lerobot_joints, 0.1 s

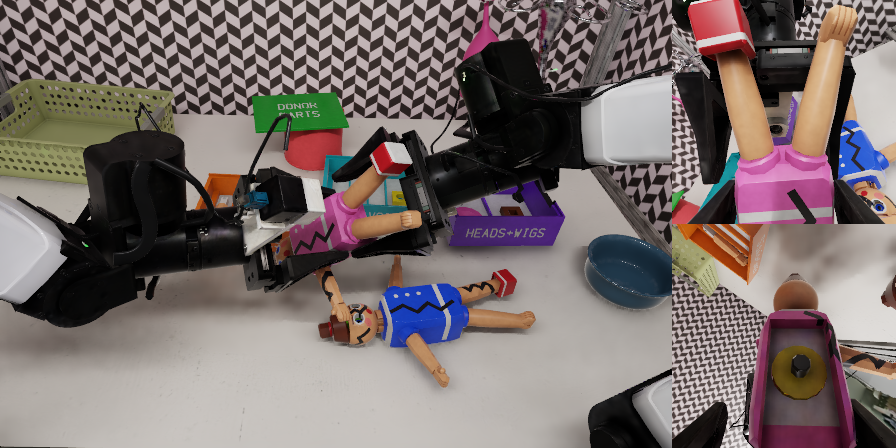R joints 21 74 45 -21 -53 98, 235 -68 163, 7 88 -47, -81 -23 -54, 81. L joints -49 86 26 52 22 38, 217 -41 159, 32 -94 -13, -81 -19 -56, 61. Camera -157 -24 480, 76 -5 -65, -4 -100 3
{"right_j1.pos": 21.4, "right_j2.pos": 73.6, "right_j3.pos": 44.7, "right_j4.pos": -20.6, "right_j5.pos": -52.9, "right_j6.pos": 97.9, "right_grip.pos": 86, "left_j1.pos": -49.3, "left_j2.pos": 85.8, "left_j3.pos": 25.8, "left_j4.pos": 51.9, "left_j5.pos": 21.8, "left_j6.pos": 37.9, "left_grip.pos": 64}

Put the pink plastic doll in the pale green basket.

{"right_j1.pos": 21.3, "right_j2.pos": 73.7, "right_j3.pos": 44.5, "right_j4.pos": -20.6, "right_j5.pos": -52.6, "right_j6.pos": 97.4, "right_grip.pos": 86, "left_j1.pos": -49.4, "left_j2.pos": 85.9, "left_j3.pos": 26.2, "left_j4.pos": 52.7, "left_j5.pos": 21.2, "left_j6.pos": 37.6, "left_grip.pos": 21}
